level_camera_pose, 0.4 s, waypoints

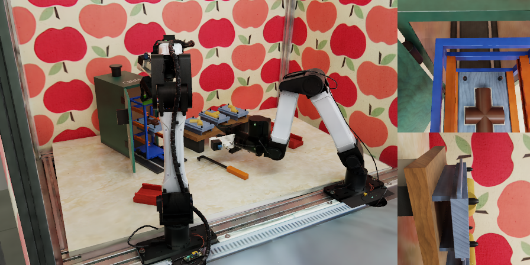R 78 536 1252, -69 1 72, 0 -100 2, 34. L -168 383 1192, -49 71 50, 71 0 70, 46. Camera 632, 0 40 92, 100 0 0
R520634563431501572500400502034 L458596548451571550571500570046

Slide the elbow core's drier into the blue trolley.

R518633563429501570499400500034 L459596547451571550571500570030
